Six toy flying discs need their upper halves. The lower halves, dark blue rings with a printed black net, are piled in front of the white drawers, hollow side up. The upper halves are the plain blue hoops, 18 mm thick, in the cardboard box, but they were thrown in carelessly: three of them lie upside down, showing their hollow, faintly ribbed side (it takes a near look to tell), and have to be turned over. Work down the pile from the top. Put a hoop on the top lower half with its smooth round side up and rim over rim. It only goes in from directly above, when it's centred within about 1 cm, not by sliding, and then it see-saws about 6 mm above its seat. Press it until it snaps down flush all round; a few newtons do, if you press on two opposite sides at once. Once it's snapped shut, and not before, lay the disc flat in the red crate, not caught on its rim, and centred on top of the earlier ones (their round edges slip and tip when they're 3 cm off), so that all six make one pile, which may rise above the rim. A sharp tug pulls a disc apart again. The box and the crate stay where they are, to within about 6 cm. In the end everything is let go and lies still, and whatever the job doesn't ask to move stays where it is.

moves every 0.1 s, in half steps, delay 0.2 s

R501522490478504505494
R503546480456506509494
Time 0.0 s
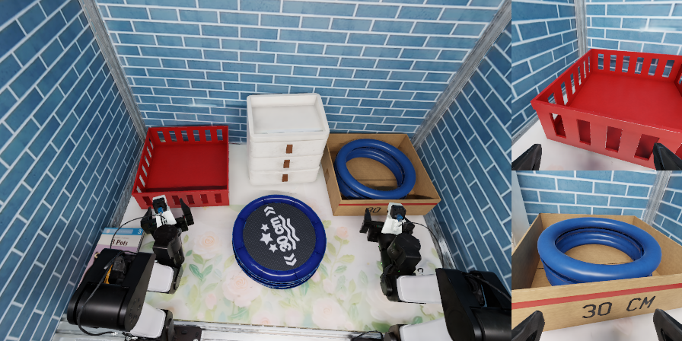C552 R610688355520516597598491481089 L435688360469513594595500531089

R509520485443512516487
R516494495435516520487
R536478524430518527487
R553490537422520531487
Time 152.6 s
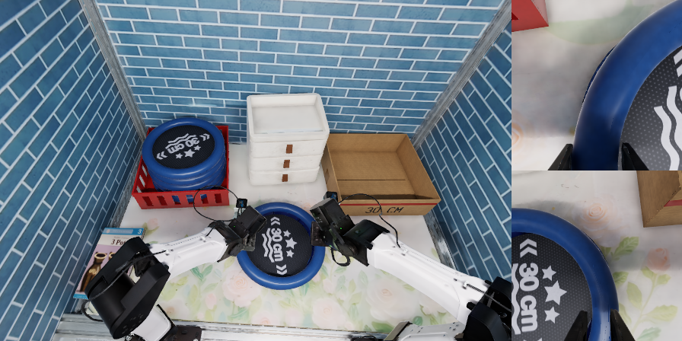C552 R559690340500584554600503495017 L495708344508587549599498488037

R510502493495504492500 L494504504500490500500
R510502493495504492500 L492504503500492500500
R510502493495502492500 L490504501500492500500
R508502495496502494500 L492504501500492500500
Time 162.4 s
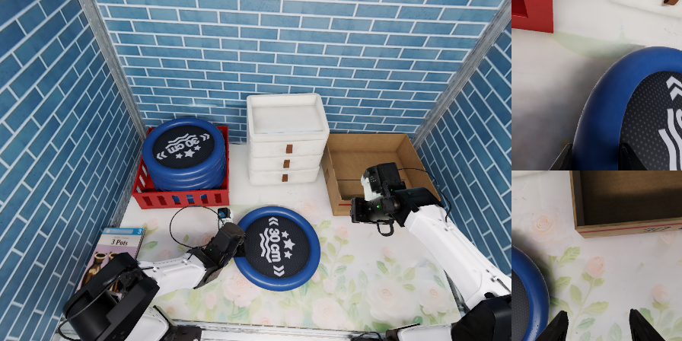C552 R587678348503592540600500493049 L492708344529569566594467493035

L445382486489490509490
L435374484487488509490
L429376485487486509490
L429380483487488509490
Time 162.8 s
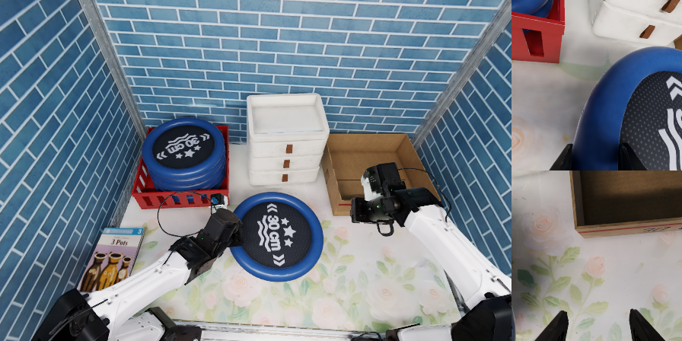C552 R587678348503592540600500493049 L488683345528566570593465496035

L415402486489486509490
L403418490490484507490
L377444494492478505490
L362458499494474502490
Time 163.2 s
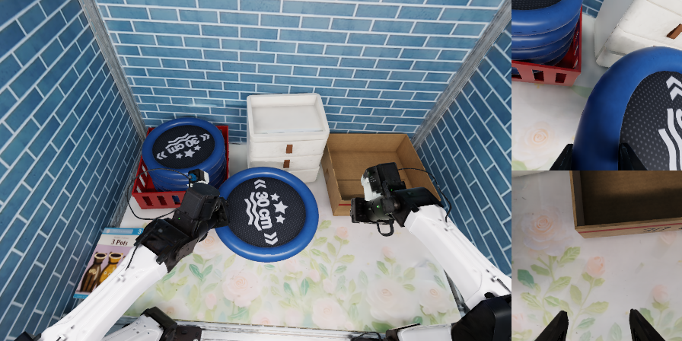C552 R587678348503592540600500493049 L476659346522564573593463504035

L352470510498470502490
L351472520500468500490
L365480547504468500490
L378484570506466498490
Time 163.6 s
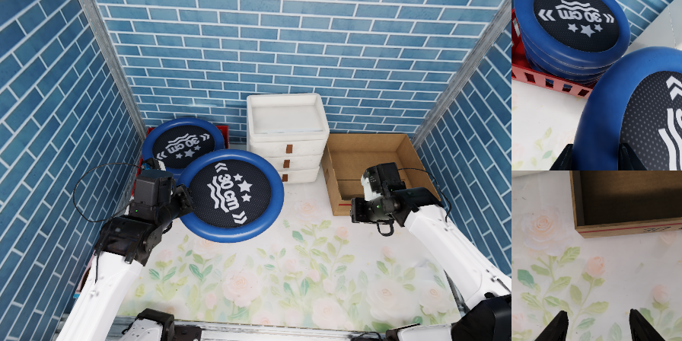C552 R587678348503592540600500493049 L450651347504564577590463525035

L403502607506466498490
L415506634508466497490
L424508651510464497490
L420506656514460497490
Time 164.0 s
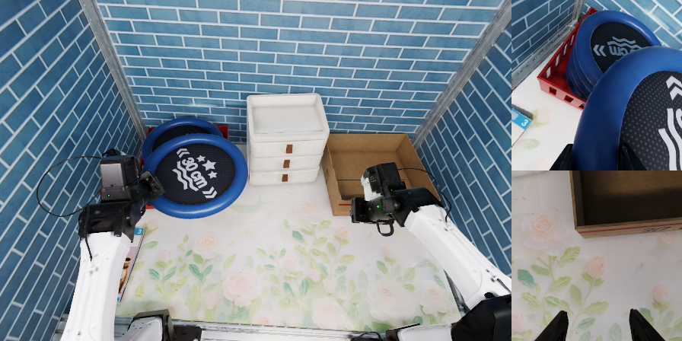C552 R587678348503592540600500493049 L433651357491565575584464541035

L423510645516460499490
L427516635514462499490
L441520608512470499490
L450524587510474499490
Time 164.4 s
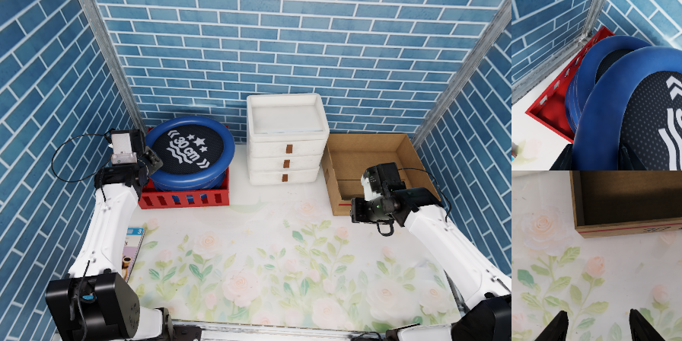C552 R587678348503592540600500493049 L424658382480566573576464554035

L461524555508482499490
L470520536506486500490
L475510524506488500490
L479502517506490500490
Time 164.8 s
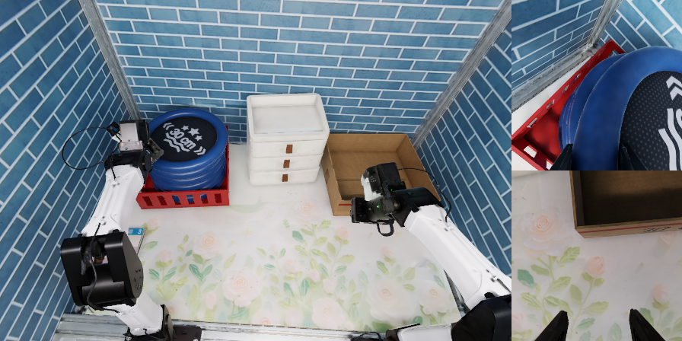C552 R587678348503592540600500493049 L420662391475565571572463559035

L479500515506490500490
L481500515506492502490
L481500513506492502490
L481502513506492500490
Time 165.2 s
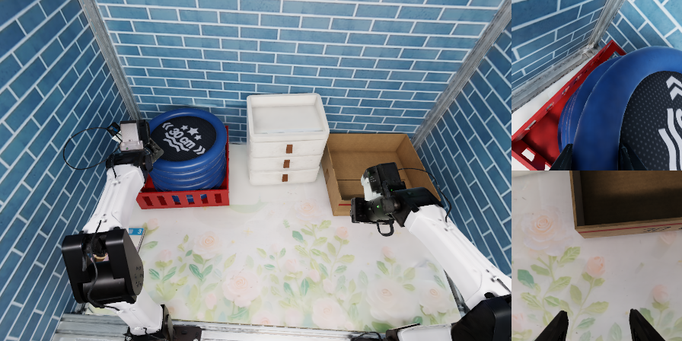C552 R587678348503592540600500493049 L419663391474565572571463559035

L485504511504492500490
L488504507
L496500504
L500496502
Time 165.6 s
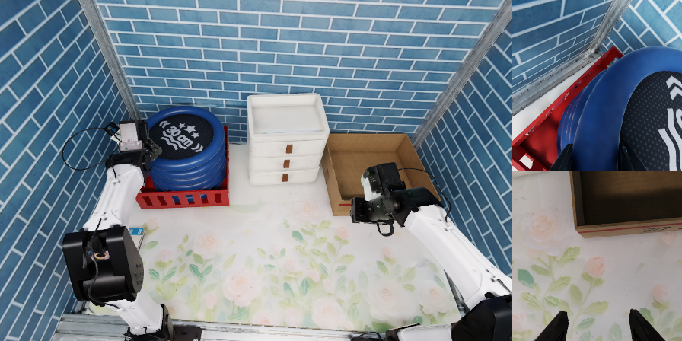C552 R587678348503592540600500493049 L417664393472564572569462561035

L500496500
hold
hold
hold
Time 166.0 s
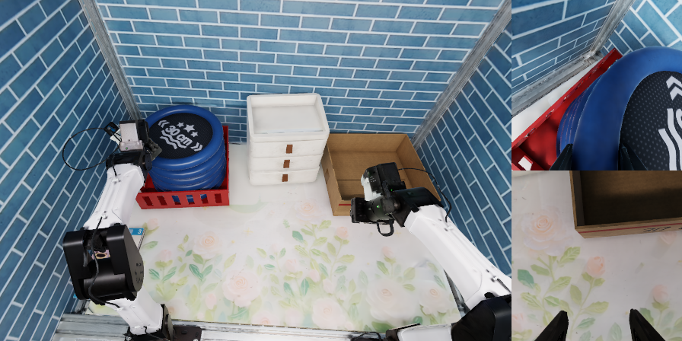C552 R587678348503592540600500493049 L417663393471563572569461561035

L500504506
L499510512502502500490
L499522522
L500534528
L500544526
L501544522
L503534512498502500515
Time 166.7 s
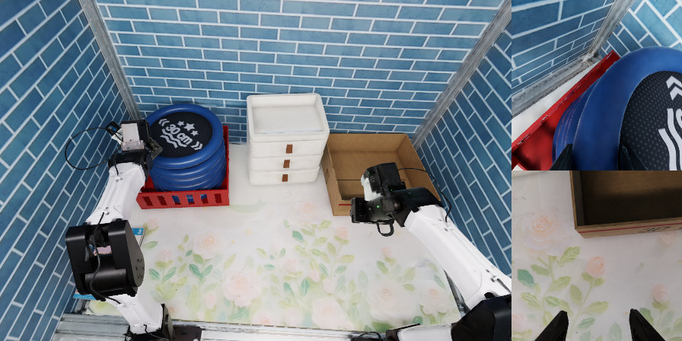C552 R587678348503592540600500493049 L416666397471562573569461561035

L504530504496502500515
L504528498494502500514
L505536490488502499500
L505538482484502499500
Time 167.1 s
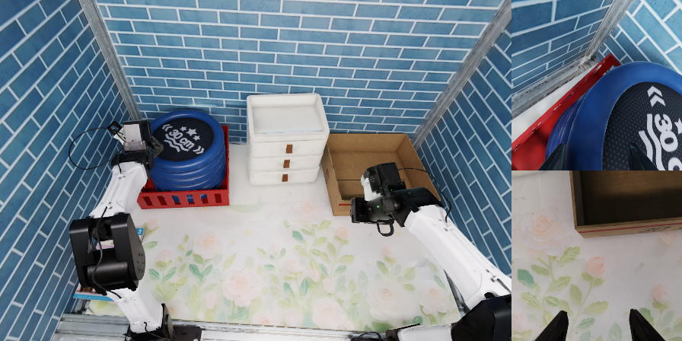C552 R587678348503592540600500493049 L416666400471559576569458559049

L507534478480502499500
L504508472478504499500
L504484466478504499500
L502460444480504499500
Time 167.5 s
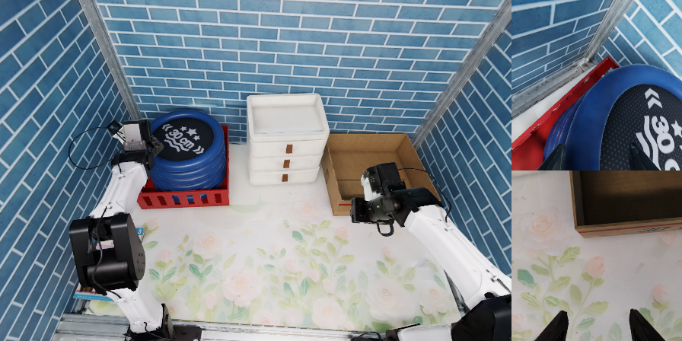C552 R587678348503592540600500493049 L416665400471559575569458560049

L501454422480504499500
L500460378482506499500
L500462350486508499500
L503486337486508501500
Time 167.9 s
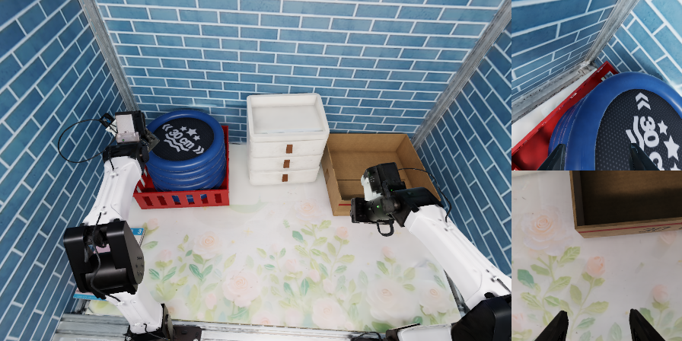C552 R587678348503592540600500493049 L415656396470559575568458560049

L506514343482508499500
L508540381478508499500
L506552413476508500500
L511556447476510498500
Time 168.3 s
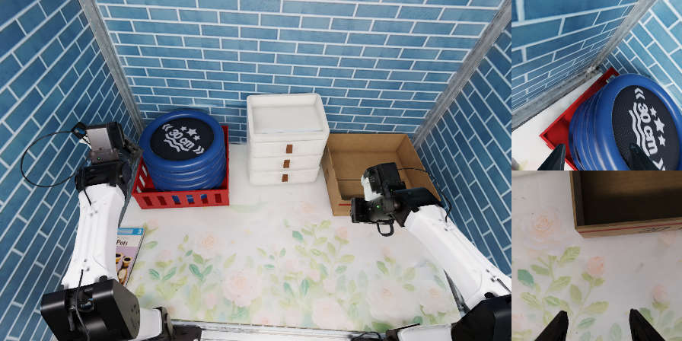C552 R587678348503592540600500493049 L412643372468555577567455559049

L514558467476510498500
L514554475478510497500
L515552477478508499500
L515550477478508499500
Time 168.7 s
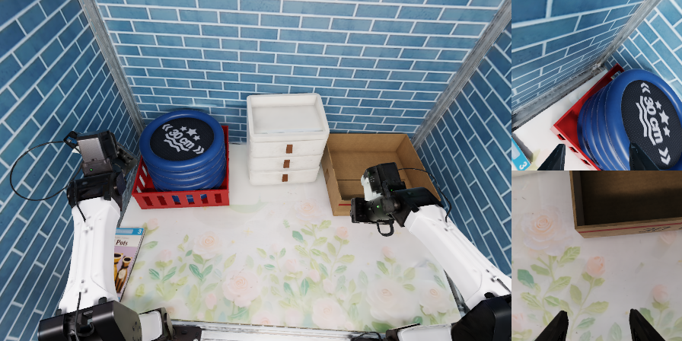C552 R587678348503592540600500493049 L412644368468556577567456560049

L513550477478508499500
L513542479482508499500
L509526485488506499500
L505510492
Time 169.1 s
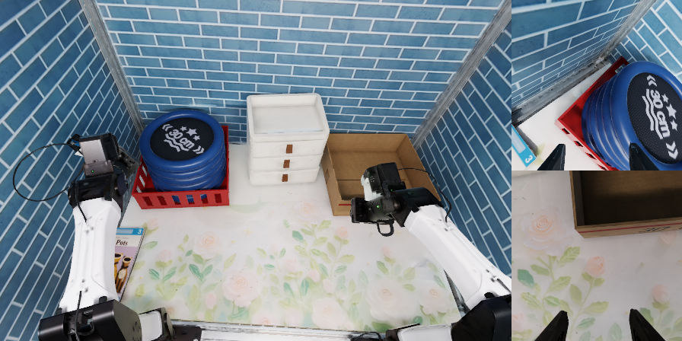C552 R587678348503592540600500493049 L413649366470561573568460561049

hold
hold
L500494502
L498496502
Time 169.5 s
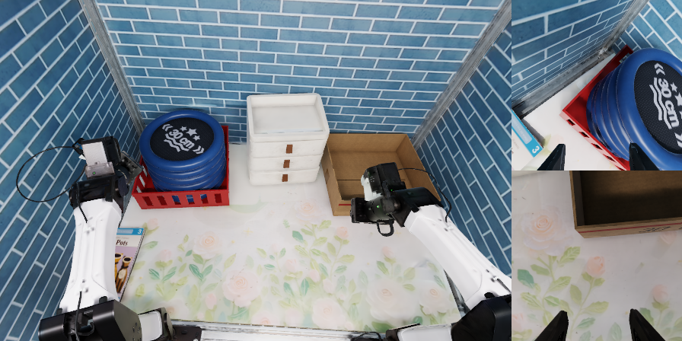C552 R587678348503592540600500493049 L414650365472564572569462561049

L498496502
L498496502
L498496502
L498496502
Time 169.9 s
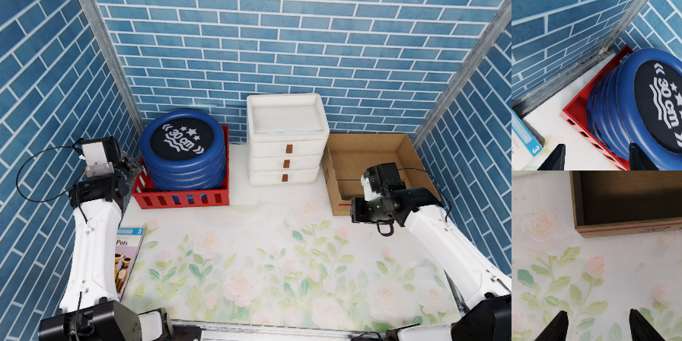C552 R587678348503592540600500493049 L414650365472564572569461561049

L498496502
L498496502
L498496502
L498496502
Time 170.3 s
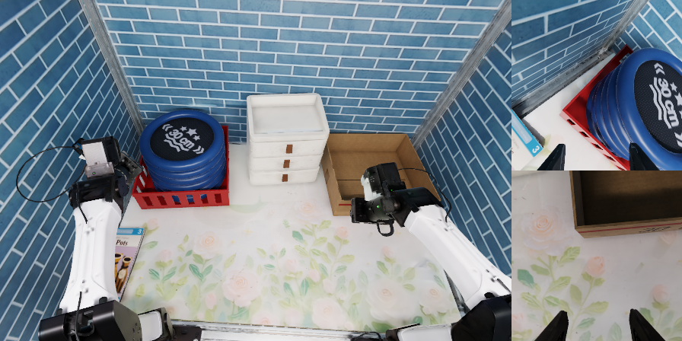C552 R587678348503592540600500493049 L414650365472564572569461561049

L498496502
L498496502
L500496502
L500496502
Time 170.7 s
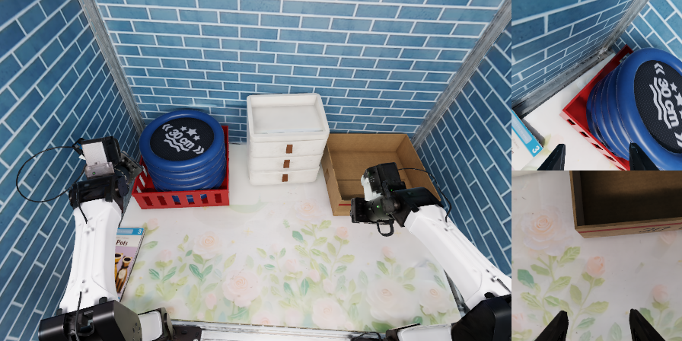C552 R587678348503592540600500493049 L414650365472564572569461561049

L500496502
L500496502
done
